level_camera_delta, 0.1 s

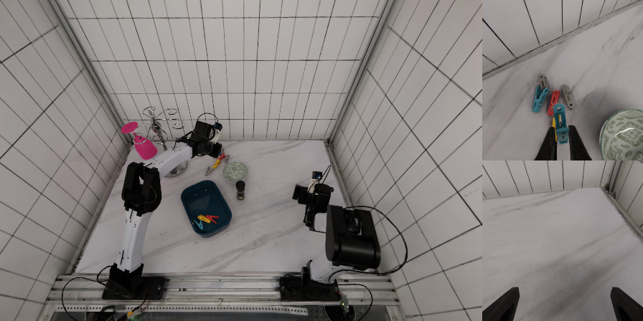R 286 788 520, 7 44 89, 99 7 -11, 93. L -117 741 712, 34 71 61, 87 0 -49, 11. Camera 870, -1 76 65, 100 1 0

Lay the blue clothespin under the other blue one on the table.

R500500500 L501525570519488491489
